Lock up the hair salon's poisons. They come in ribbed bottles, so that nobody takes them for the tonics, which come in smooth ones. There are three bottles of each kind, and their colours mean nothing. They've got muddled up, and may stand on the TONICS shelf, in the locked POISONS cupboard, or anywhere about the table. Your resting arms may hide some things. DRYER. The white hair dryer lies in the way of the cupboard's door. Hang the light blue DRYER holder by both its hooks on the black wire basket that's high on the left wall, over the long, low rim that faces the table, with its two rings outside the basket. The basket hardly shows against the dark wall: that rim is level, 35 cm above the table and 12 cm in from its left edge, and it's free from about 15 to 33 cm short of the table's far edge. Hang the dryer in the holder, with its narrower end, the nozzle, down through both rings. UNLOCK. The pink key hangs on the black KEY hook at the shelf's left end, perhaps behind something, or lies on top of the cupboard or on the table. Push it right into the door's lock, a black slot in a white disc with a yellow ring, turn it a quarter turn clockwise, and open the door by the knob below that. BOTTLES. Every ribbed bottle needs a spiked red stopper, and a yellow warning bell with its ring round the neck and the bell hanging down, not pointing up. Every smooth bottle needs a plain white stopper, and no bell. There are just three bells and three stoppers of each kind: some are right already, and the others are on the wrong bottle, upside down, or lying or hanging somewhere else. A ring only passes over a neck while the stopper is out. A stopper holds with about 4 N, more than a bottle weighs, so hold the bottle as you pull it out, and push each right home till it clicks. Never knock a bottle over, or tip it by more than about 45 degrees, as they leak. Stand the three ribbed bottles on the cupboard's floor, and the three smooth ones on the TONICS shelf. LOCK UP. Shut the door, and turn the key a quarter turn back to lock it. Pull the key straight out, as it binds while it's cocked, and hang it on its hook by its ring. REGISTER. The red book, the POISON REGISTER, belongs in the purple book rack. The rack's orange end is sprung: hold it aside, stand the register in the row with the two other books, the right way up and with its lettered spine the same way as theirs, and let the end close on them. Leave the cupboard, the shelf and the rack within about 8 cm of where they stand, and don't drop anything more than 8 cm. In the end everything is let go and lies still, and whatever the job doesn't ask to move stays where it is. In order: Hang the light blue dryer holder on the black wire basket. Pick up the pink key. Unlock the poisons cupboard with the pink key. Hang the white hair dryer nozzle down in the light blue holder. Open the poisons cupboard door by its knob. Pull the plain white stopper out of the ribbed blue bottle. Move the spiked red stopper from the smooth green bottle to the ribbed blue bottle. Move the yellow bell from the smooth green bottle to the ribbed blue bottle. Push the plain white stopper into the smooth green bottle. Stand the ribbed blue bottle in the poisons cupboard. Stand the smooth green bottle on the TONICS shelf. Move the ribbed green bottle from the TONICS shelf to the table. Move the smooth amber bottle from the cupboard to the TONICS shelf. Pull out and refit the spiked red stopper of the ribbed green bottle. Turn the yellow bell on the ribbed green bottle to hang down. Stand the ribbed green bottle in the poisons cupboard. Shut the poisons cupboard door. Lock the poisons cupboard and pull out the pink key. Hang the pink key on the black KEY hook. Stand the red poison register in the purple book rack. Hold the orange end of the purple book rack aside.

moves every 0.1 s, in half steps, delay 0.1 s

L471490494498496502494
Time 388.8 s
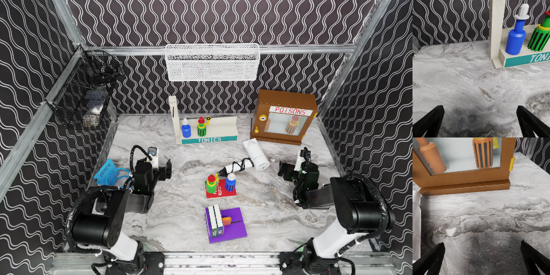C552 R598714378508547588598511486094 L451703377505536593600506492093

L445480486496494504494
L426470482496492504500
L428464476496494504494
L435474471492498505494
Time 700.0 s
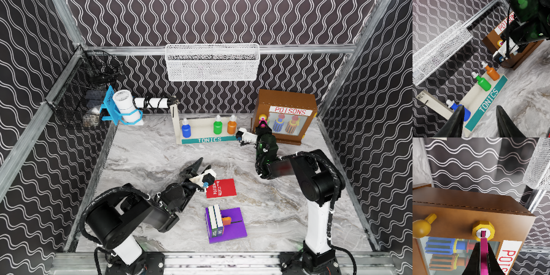C552 R566684414514499599487401501007 L502680359551492586567566466041

R495500462
R497500462
R497498464
R497498466
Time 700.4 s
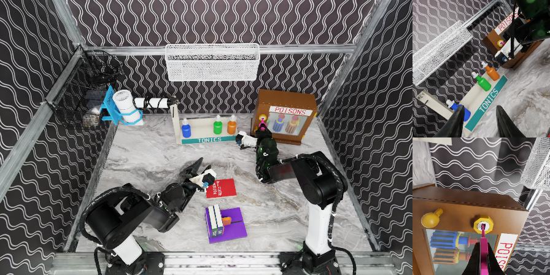C552 R565684410514500599487401501007 L502680359551492586567566466041

R499496468
R503488468
R504478474
R504474480504504502495
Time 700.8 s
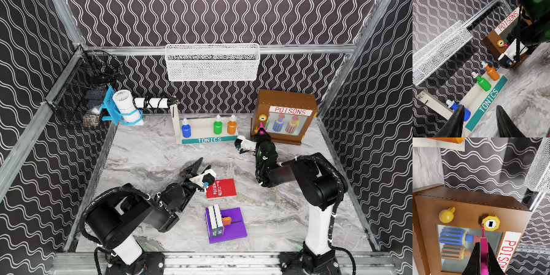C552 R564687407513503599486401505007 L502680359551492586567566466041

R505474484504504502495
R505476486504504502495
R505476486
R503476486
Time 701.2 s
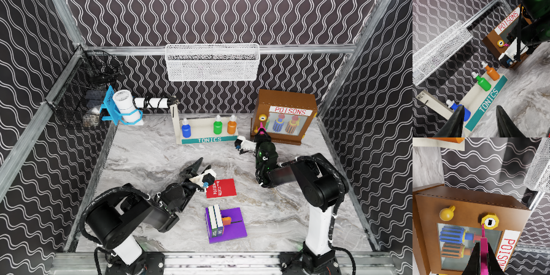C552 R564687407514502599486401504007 L502680359551492586567566466041

R503478488
R504488494
R502500496
R502506500
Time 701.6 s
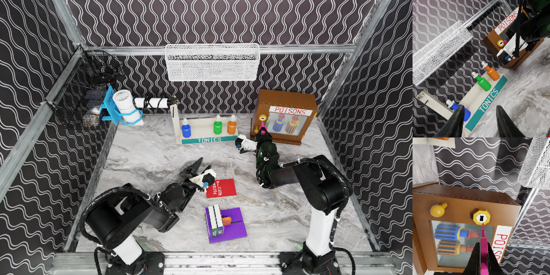C552 R565683405515500599487401502007 L502680359551492586567566466041

R500504500
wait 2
R483500489487498511495
R466498477476494520495
R451490468466492531495
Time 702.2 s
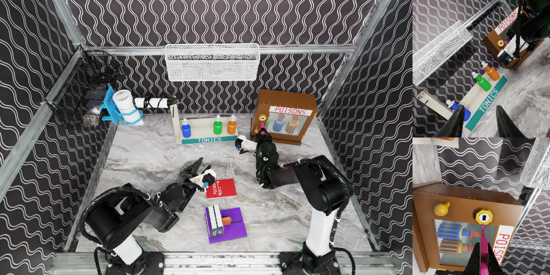C552 R562683403513507599491401509007 L502680359551492586567566466041

R449490464463492537495
R451502468457494540495
R451516468453494538495
R449522464449494538495
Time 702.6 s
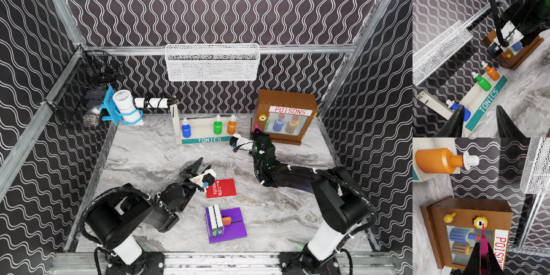C552 R555679398507522597506403522007 L502680359551492586567566466041

R447520460449492538495
R447516458449492540495
R446510456451492540495
R444508454451492540495
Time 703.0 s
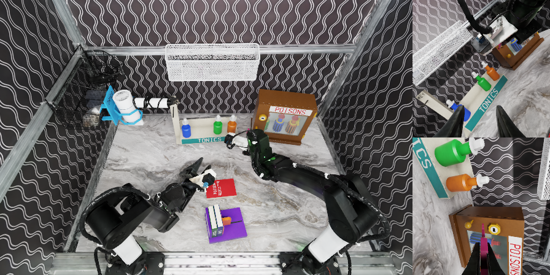C552 R547679393498543590521412542007 L502680359551492586567566466041

R444506450451492542495
R442502448449490542495
R442500448451490542495
R440494449451490542495
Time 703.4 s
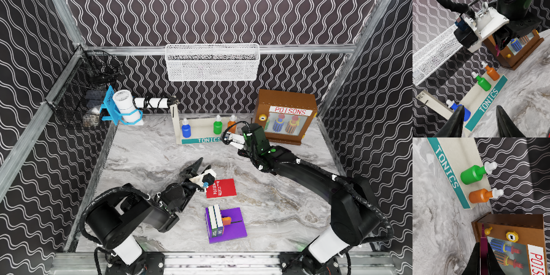C552 R539678387485559579533428560007 L502680359551492586567566466041

R440496447451490542495
R437498445449490542495
R437502445449490542495
R433504445447490540495
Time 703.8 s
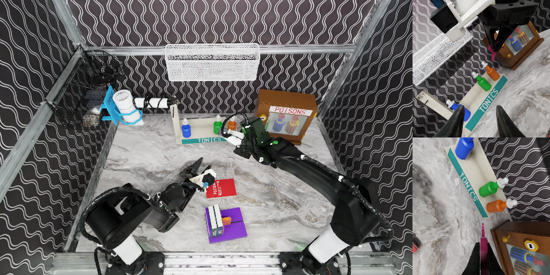C552 R531675381469568566543448574007 L502680359551492586567566466041

R431508445447490540495
R434510449449490538495
R442512450453490534495
R448510458458490529495
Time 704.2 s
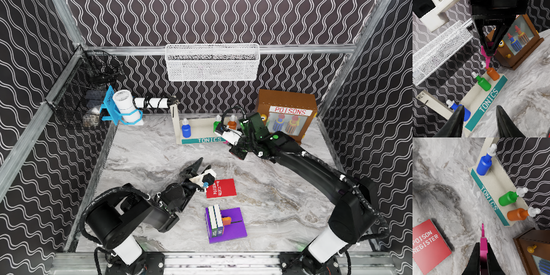C552 R522674374453573549547474584007 L502680359551492586567566466041

R462508471468492521495
R466506477471494518495
R468504478475494516495
R468504480477494516495
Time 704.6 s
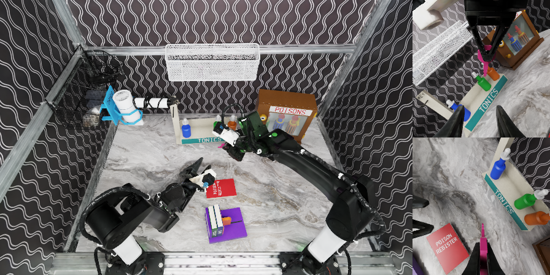C552 R519673371446573541547486587007 L502680359551492586567566466041

R468504480477494516495
R469504482477494516495
R469502482479494516495
R473502484481494514495
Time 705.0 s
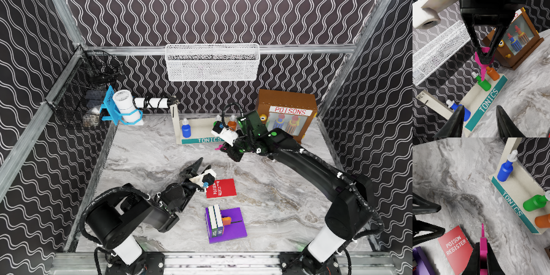C552 R516673369442573536547493588007 L502680359551492586567566466041

R477502488485496509495
R481502491487496507495
R484504495488496505495
R486506497490496505495
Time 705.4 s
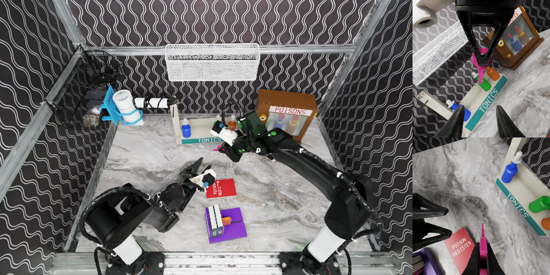C552 R515672368440572534546497589007 L502680359551492586567566466041

R488508497490496503495
R492508497492498503495
R494502496
hold
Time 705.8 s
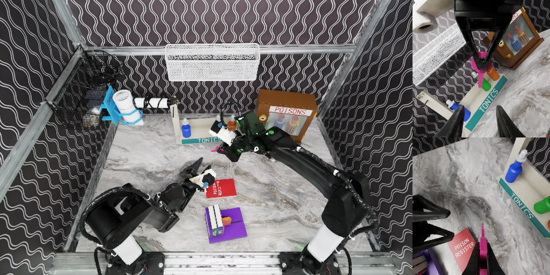C552 R514674368438573530545501589007 L502680359551492586567566466041

hold
hold
hold
hold
